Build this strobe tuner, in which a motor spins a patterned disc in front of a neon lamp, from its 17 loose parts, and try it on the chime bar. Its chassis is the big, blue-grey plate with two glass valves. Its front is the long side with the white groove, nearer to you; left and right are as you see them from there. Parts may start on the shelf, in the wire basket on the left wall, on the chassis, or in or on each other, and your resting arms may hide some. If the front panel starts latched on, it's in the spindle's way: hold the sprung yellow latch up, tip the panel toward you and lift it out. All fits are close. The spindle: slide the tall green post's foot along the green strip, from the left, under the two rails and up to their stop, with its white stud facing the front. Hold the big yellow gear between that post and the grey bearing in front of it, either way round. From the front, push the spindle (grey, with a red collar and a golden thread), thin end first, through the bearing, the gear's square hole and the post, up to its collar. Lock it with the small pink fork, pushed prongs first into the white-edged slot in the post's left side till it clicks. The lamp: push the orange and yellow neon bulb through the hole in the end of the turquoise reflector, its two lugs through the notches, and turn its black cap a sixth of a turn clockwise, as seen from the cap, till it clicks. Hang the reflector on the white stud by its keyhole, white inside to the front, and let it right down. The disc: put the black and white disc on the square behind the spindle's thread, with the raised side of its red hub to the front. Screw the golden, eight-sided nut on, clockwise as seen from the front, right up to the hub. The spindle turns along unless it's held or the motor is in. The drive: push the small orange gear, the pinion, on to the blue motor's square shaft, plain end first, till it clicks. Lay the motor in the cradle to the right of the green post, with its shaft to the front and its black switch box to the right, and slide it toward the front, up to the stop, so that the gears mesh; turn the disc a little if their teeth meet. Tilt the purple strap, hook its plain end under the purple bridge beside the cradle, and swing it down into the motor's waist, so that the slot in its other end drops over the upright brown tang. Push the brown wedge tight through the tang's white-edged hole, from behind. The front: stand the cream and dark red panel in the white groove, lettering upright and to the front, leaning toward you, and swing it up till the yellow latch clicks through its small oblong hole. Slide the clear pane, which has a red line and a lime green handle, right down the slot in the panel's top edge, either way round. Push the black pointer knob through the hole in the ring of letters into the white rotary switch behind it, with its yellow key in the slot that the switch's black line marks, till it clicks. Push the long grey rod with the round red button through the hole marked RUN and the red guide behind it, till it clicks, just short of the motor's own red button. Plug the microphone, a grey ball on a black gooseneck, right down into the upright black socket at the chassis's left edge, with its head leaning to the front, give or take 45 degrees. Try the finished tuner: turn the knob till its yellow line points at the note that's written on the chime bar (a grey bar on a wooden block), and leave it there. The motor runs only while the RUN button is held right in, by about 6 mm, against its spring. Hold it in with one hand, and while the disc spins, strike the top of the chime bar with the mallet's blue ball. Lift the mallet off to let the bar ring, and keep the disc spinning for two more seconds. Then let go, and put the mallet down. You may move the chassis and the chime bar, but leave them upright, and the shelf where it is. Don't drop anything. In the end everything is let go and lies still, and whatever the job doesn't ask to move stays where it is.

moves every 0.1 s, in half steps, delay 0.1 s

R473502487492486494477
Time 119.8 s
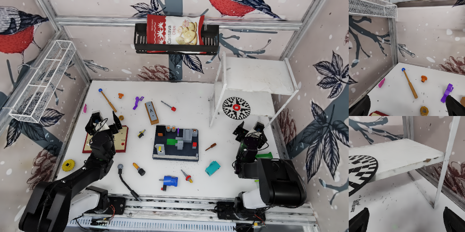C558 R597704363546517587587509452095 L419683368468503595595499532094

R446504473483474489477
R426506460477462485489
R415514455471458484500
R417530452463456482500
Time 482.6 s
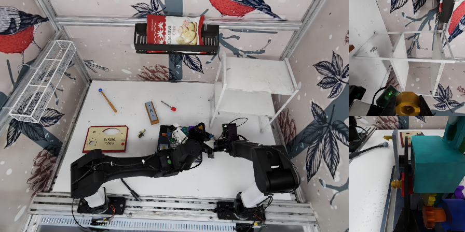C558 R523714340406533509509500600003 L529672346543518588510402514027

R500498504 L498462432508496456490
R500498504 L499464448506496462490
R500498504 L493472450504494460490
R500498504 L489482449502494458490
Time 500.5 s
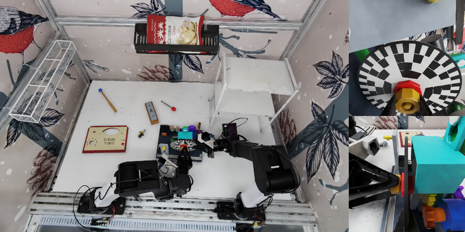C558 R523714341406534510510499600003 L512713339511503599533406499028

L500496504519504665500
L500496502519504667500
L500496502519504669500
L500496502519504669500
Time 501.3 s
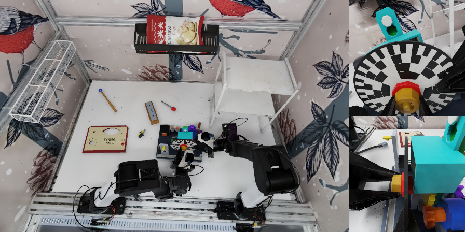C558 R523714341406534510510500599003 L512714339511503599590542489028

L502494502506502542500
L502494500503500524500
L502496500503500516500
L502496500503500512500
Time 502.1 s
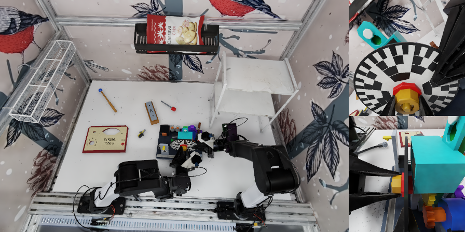C558 R523714341406534510510500599003 L512713339511503599580559489028

hold
hold
hold
hold
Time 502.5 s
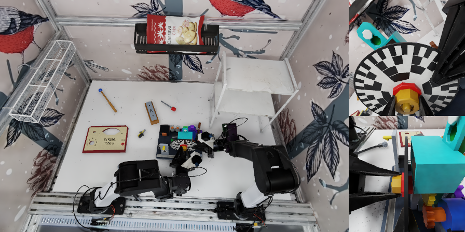C558 R523714341406534510510500599003 L512713339511503599580559489028

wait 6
L500496500503500524500
L500498500505502554500
L500498500509502582500
L500498500512502602500
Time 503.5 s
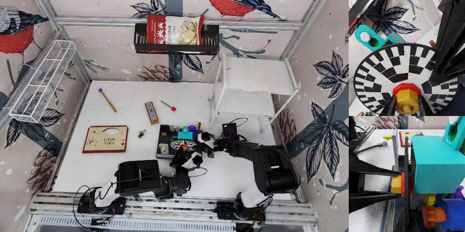C558 R523714341406534510510499600003 L512713339511503599571569490030

L500498500509502584507
L498500500505502558500
L496502500502500534500
L494502500501498518500
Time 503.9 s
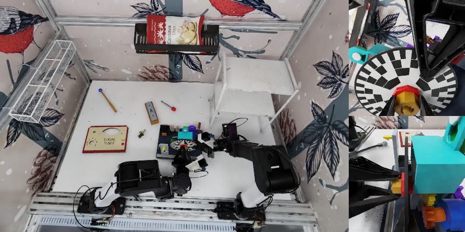C558 R523714341406534510510499600003 L513713339512503599546588492029

L494502500501498512500
L494502498500498508500
L492502498
L492502500
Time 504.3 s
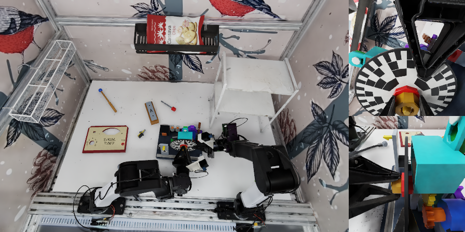C558 R523714341406534510510499600003 L513713339512503599542591492029

L492502500
L492502500
L492502498
L492502500
L492502500
R500500500498500500519 L496502498500500500490
R500500500498500500519 L502500496
R530490494496500502514 L502500496500502500519
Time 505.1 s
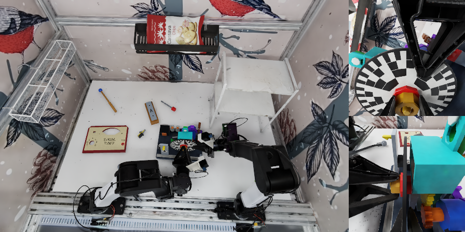C558 R523714343407535512511494599021 L513713339512503599541591492028

R555484479490498505500 L500500498500500500519
R553486475486498505500 L500502500500500500513
R546486469480502501500 L511504485498508502500
R540484468474506499500 L513506473498510504500
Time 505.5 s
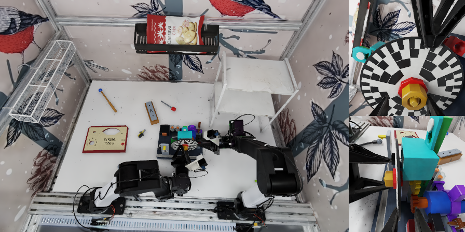C558 R530711345408535515512490599022 L511712339508502600543590495046

R526472470466518496500 L512506463498510504500
R504472464454524495500 L514506459498512502500
R486484459440530495512 L516508471498512502500
R484502463432536496512 L517510485498512504500
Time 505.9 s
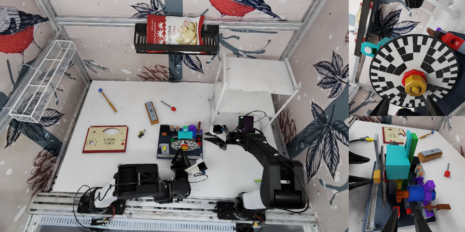C558 R537699349414541530525483595027 L510711333507502600543590495046

R486522469430536498507 L495498484492514502500
R489528475432534498500 L474482473484518501500
R489528477438530497500 L458472466478520501500
R487524479442528497500 L452482473472522502500
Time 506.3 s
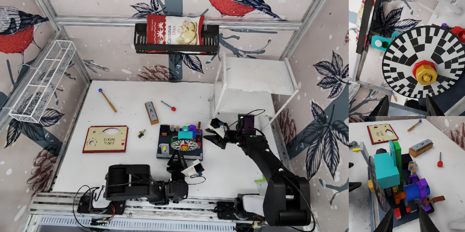C558 R537696351422549538542496591033 L504703331508504600548588492046

R487522477444528497500 L443512483466524510500
R487524475444528497500 L433538490461526520500
R489526475444528497500 L430548498457528522500
R489528475446528495500 L428548506453528521500
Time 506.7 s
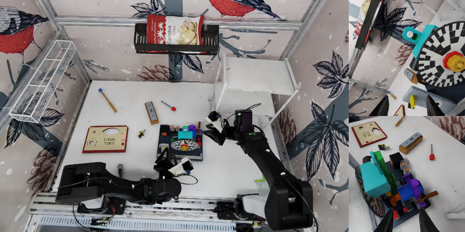C558 R536693354430556544555503583033 L492695329515514598552583480046

R489530475446526495500 L430550508453528521500
R489532475446526493500 L434550510451530523500
R491536476446528493500 L436552510449532523500
R491544476444528493500 L438554509449532525500
